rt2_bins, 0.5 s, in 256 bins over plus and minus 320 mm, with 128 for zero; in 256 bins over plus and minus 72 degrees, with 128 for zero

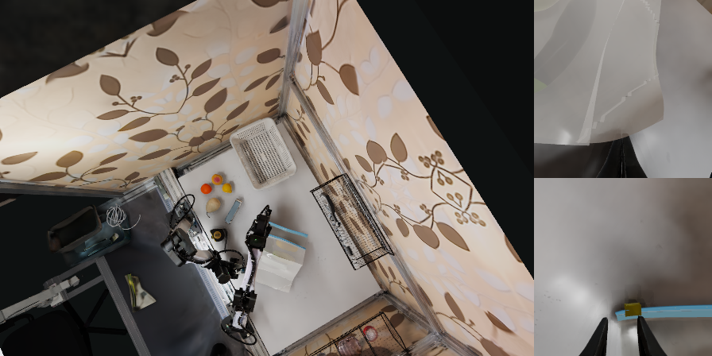R 354 86 22, 24 22 -95, 60 -80 -3, 28. L 143 -91 17, 47 -62 -63, -61 -74 27, 0. Camera 421 165 1404, 5 9 -99, 87 -49 0

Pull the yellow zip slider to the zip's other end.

0 125 111 157 127 131 123 178 131 124 148 122 123 128 255
